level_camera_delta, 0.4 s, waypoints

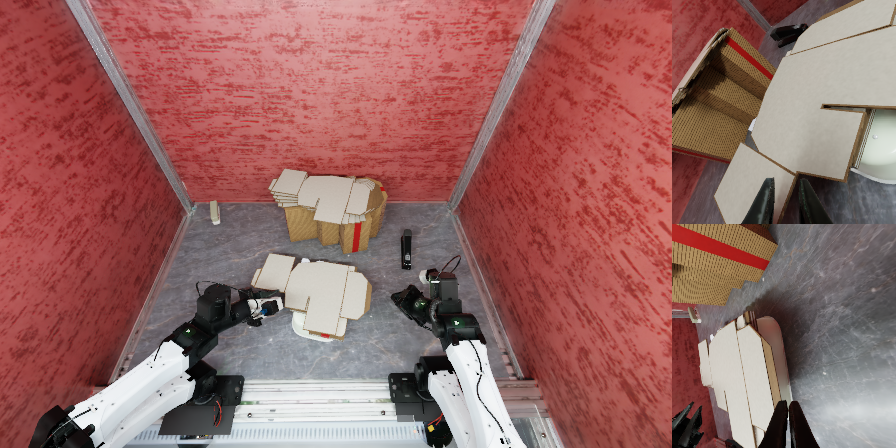R 180 747 360, -45 68 58, 65 69 -30, 0. L -165 751 367, 70 38 60, 27 64 -72, 15. Camera 891, 1 76 65, 100 -1 0

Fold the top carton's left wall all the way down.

R500500500500500500500 L455499520461515475494
